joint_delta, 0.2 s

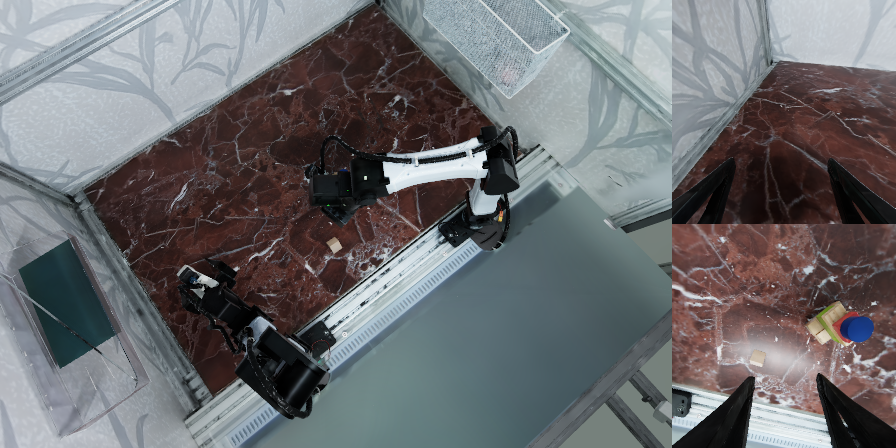R joints 58 102 89 -64 8 41, 225 2 139, 23 9 -97, 27 -96 -3, 61. L joints 17 77 7 47 0 0, 312 395 70, 88 26 -40, 29 -96 0, 92. Camera -10 188 1064, 21 -16 -96, -60 -80 0

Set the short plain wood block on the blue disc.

R559529503513531624501
